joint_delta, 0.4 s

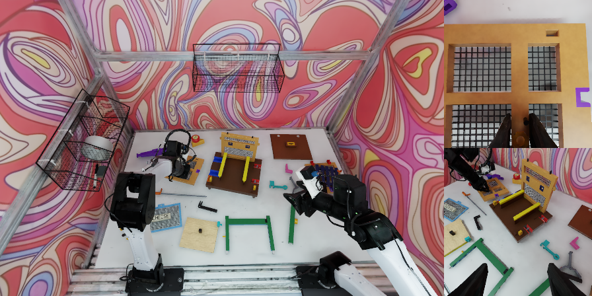R joints 19 40 47 -41 -17 -11, 218 -176 265, 66 55 -51, 63 -77 -2, 65. L joints -8 110 69 -23 1 10, 438 246 47, 43 -6 -90, -27 -96 -6, 18. Camera -119 63 905, 63 -1 -77, -2 -100 -1

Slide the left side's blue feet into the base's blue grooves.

L500482511514498502482
